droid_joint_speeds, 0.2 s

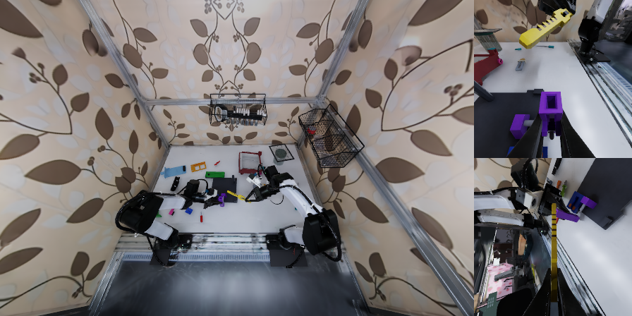R joints 17 74 52 -61 -60 -9, 166 -103 184, -19 85 -49, 40 -39 -83, 8. L joints -25 88 23 22 60 39, 200 55 87, -2 -95 -32, -100 2 1, 20. Camera -140 -64 896, 64 2 -77, 1 -100 -2

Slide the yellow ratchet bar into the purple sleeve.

[-0.04, -0.09, -0.52, 0.36, -0.05, -1.48, 1.00, -0.01, 0.01, -0.02, 0.06, -0.02, -0.02, 1.00]
